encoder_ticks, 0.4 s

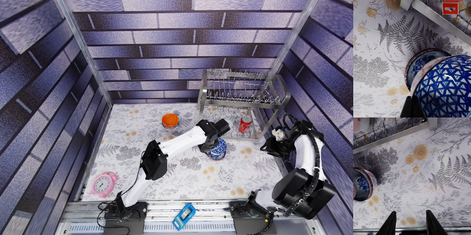R joints -34 78 68 -73 -19 -11, 233 -399 175, 30 21 -93, -34 -89 -31, 38. L joints -59 130 127 -72 -7 -77, 277 -111 138, 24 -15 -96, 30 -93 22, 4. Camera -130 56 884, 64 0 -77, -1 -100 -1
1658,2933,2824,1220,1829,1920,38,1374,3529,3490,1227,1973,1167,4

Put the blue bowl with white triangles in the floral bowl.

1656,2931,2826,1210,1820,1915,38,1374,3526,3513,1236,1971,1162,0
